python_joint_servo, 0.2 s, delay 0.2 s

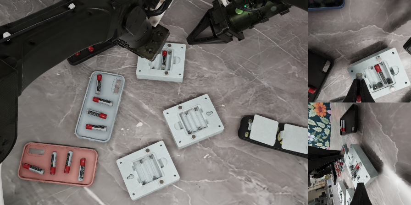R joints 16 134 98 -46 -58 -2, 403 -44 56, -17 83 -53, 27 -48 -84, 0. L joints -34 117 88 -41 -3 -1, 390 53 62, 29 -13 -95, -53 -85 -4, 9. Camera 11 13 723, 35 3 -94, 1 -100 -3
right.servo_j([0.284, 2.335, 1.711, -0.811, -1.004, -0.033])
right.gripper.move(0.000)
left.servo_j([-0.587, 2.049, 1.534, -0.718, -0.048, -0.022])
left.gripper.move(0.009)

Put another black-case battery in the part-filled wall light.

left.servo_j([-0.719, 1.979, 1.455, -0.580, -0.228, -0.425])
left.gripper.move(0.003)
